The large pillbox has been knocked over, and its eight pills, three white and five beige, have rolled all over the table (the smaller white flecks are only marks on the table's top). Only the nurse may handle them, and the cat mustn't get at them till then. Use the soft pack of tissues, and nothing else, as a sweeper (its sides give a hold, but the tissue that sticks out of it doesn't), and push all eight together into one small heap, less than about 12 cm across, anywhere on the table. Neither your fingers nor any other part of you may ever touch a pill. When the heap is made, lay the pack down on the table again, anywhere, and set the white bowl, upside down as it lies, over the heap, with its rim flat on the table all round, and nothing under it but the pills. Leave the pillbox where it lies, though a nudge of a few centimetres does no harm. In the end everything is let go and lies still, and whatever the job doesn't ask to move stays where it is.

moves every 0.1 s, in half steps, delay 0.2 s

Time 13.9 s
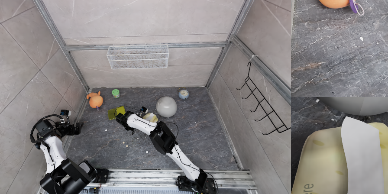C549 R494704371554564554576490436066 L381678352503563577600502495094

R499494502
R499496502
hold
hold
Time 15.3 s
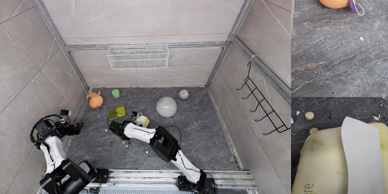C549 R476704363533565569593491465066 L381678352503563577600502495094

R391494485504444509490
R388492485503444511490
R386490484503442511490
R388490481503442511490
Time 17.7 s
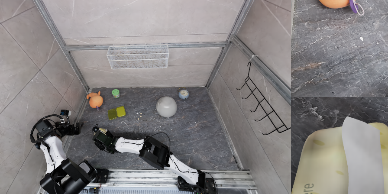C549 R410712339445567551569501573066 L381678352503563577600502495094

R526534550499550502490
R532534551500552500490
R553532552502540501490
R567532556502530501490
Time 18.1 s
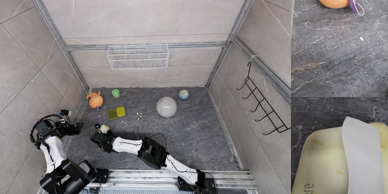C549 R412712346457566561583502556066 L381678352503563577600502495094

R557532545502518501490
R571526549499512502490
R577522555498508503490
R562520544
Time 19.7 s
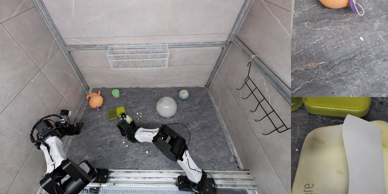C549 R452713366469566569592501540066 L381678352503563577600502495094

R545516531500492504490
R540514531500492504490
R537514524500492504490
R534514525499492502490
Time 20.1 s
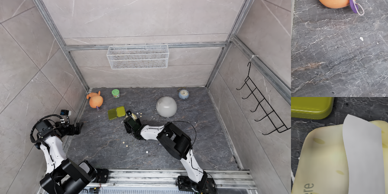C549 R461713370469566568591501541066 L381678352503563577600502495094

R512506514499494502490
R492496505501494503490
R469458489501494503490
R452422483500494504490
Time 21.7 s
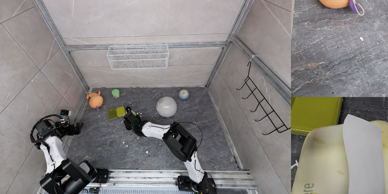C549 R460703370466566567590502544066 L381678352503563577600502495094

R500510500
R501510498
R501510498
R501510498
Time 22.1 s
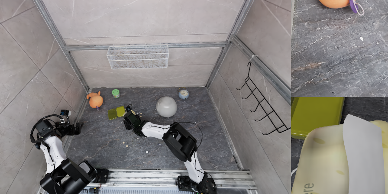C549 R460702371465565568590503544066 L381678352503563577600502495094

R501510498
R501510498
R501508498
R501504498
hold
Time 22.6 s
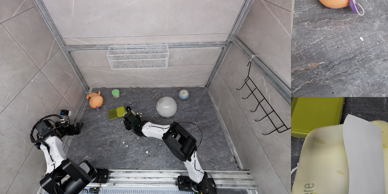C549 R459703371465565567590503544066 L381678352503563577600502495094

hold
R495502469499490497490
R489502440501480498490
R488502414501472498490
R487492420501474498490
R475466420505470503490
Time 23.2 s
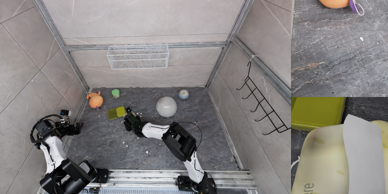C549 R460706367464567565589503546066 L381678352503563577600502495094

R473452424509468508490
R478458408508466507490
R482468424507472504490
R478472422507470504490
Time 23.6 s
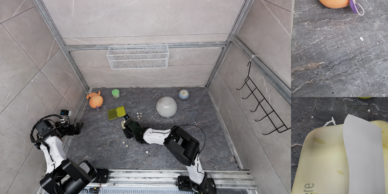C549 R458707355457569559582503557066 L381678352503563577600502495094

R480474419507468504490
R484476405507464504490
R485472424506472506490
R480470423506470506490
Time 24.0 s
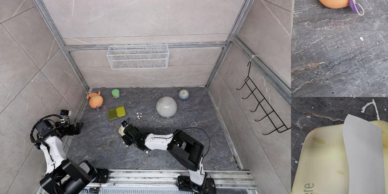C549 R455707342449569552574503568066 L381678352503563577600502495094

R481470422506470506490
R482476404507466504490
R487478420505470503490
R487478420504470505490
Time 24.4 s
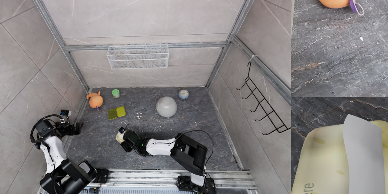C549 R453706331443568546564503577066 L381678352503563577600502495094

R487476420506470506490
R487478404505466503490
R487478420505470503490
R493502452504480505490
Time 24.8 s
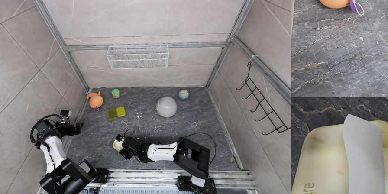C549 R450706318437568537553503585066 L381678352503563577600502495094

R503530479504490505490
R507552488505494503490
R505566491504494500490
R510556506
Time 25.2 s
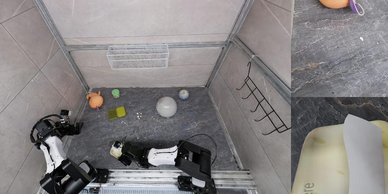C549 R448707311433567532546504589066 L381678352503563577600502495094

R514534520503496502490
R532528540
R548528561
R546530543500496493490
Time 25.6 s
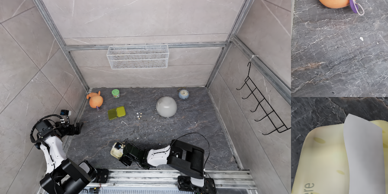C549 R448712313430564532545503589066 L381678352503563577600502495094

R547530539499494490490
R547530539499492490490
R541532529497490489490
R548530544497492489490
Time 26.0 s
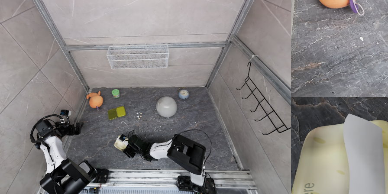C549 R452712324430562535547503588066 L381678352503563577600502495094

R548530549496492491490
R540530535494492490490
R540530542494492490490
R542530543494490490490
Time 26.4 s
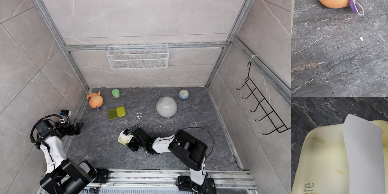C549 R458712334430562535547503588066 L381678352503563577600502495094

R538530534493490489490
R544530540493492489490
R543530541493492489490
R534530529493490489490
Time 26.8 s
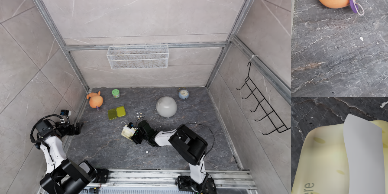C549 R463712345430561536547502588066 L381678352503563577600502495094

R540530538493492489490
R541530540492490490490
R534528529491490492490
R536528530491492492490
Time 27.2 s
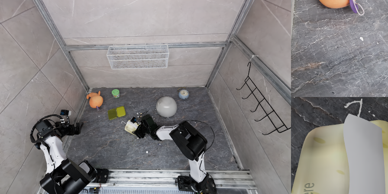C549 R468712355430562536547501588066 L381678352503563577600502495094

R532528524489492491490
R528528519489490491490
R528528516491492492490
R517514491491492492490
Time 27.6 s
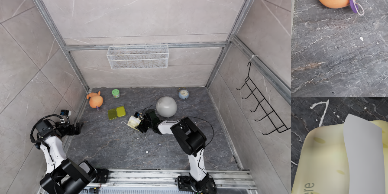C549 R472712364430562536547501588066 L381678352503563577600502495094

R506500471490492494490
R492464447490492494490
R485428431490494494490
R485428435493494496490
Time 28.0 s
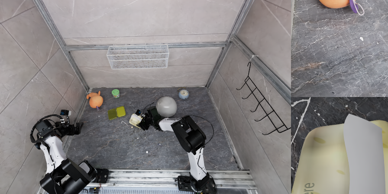C549 R475712368431563535547501588066 L381678352503563577600502495094

R487440455
R498472476
R506496482
R505496484
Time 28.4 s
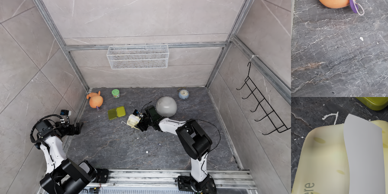C549 R472704361431564532544502590066 L381678352503563577600502495094

R503492488
R502490489
R499488490
R498488492
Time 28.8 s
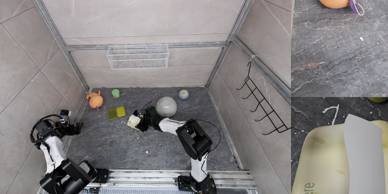C549 R473705360432566531545504589066 L381678352503563577600502495094

R499494495
R499504495
R500508496
R501508498
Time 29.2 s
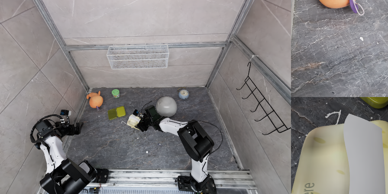C549 R473702360431565532544503590066 L381678352503563577600502495094

R500504500
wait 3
R513504473500486500490
R525504445498472499490
R526500444500472500490
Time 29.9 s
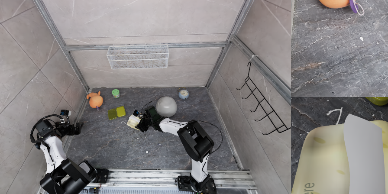C549 R473703359432566531544503590066 L381678352503563577600502495094

R528488437501464503490
R532482433502460504490
R528488440502464504490
R532494430502460501490
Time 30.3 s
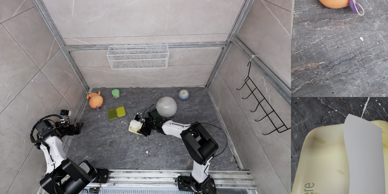C549 R477705349429567521532504595066 L381678352503563577600502495094

R532496421499456502490
R531498432497462501490
R535496425497460501490
R537498417497458501490
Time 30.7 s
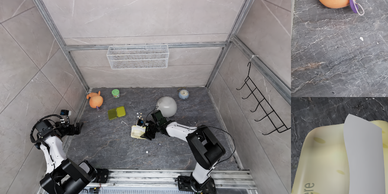C549 R482704339427567510516503599066 L381678352503563577600502495094

R533500424496464502490
R536500419496460502490
R539498414496456502490
R535498425494462503490
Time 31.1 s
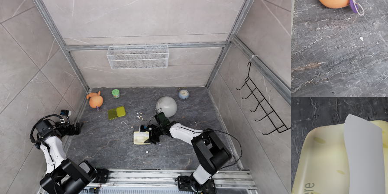C549 R487703329427568498499502600066 L381678352503563577600502495094

R538498416492460502490
R540498408492458502490
R535498416492464502490
R538496411489462503490
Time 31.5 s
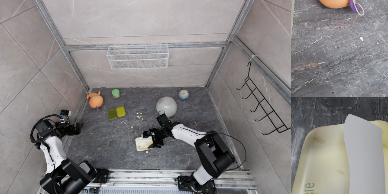C549 R492704320429569487482500598066 L381678352503563577600502495094

R543496407489458503490
R537496417489466503490
R539512414487466502490
R539528414487466502490
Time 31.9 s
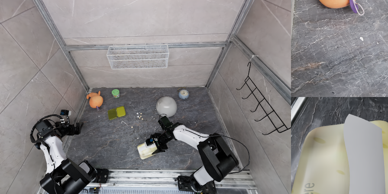C549 R498704310433570475464499593066 L381678352503563577600502495094

R539538414487466502490
R528548433486476504490
R516554456486484504490
R497548485486492504490
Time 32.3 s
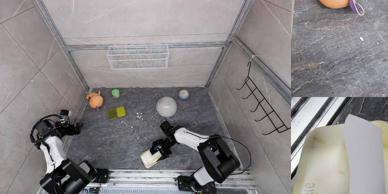C549 R504709300438571466450498587066 L381678352503563577600502495094

R484536507488496505490
R472524532490498501490
R462518552491498495490
R475518539491500492490
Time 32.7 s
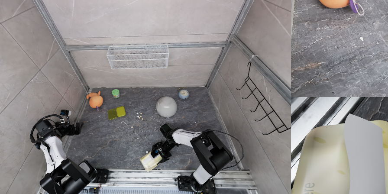C549 R502714299437567461446498584066 L381678352503563577600502495094

R476518537490500489490
R476518537487502487490
R475518534487500487490
R472518539485502489490
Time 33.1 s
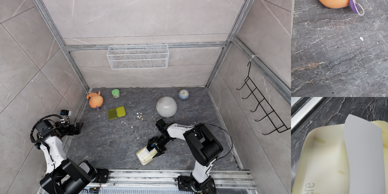C549 R496714308436566462446495584066 L381678352503563577600502495094

R472518539485500489490
R477518535485500489490
R473518538485500489490
R471520538485500489490
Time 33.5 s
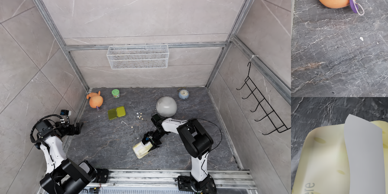C549 R489714318435567463446495584066 L381678352503563577600502495094

R475520531485500489490
R473520535485500489490
R472520537484502488490
R477520531484502488490
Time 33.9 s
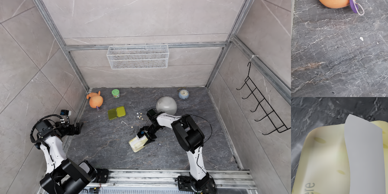C549 R482714327435567463446494584066 L381678352503563577600502495094

R477520524484516488490
R479522513481528489490
R476522509483540490490
R477522507484548491490
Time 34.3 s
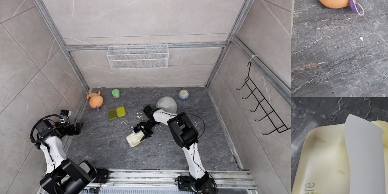C549 R476714335435567465449495586066 L381678352503563577600502495094

R480522507484554491490
R481524509484556491490
R480524514486558492490
R484524516486558492490
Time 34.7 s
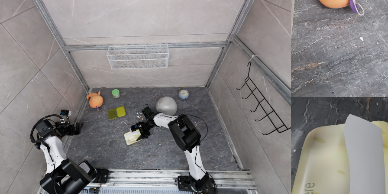C549 R471714337428566478467496594066 L381678352503563577600502495094

R486524520486558492490
R488526521485560494490
R491526523485560494490
R495528525488560493490
